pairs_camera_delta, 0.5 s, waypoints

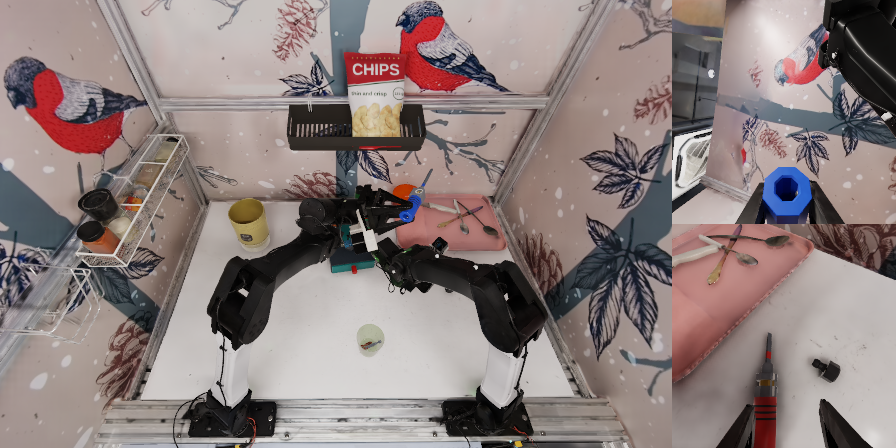R 279 138 926, 63 5 78, 60 60 -52, 43. L 145 -25 634, 91 2 -42, 26 76 60, 26. Camera 885, 0 -65 -76

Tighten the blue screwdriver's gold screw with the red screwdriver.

R: position x=+30 y=-21 z=-37 rotation rx=-5.4 ry=-18.5 rz=-18.6 grip=+1 | L: rotation rx=+0.0 ry=+0.0 rz=-0.1 grip=-26
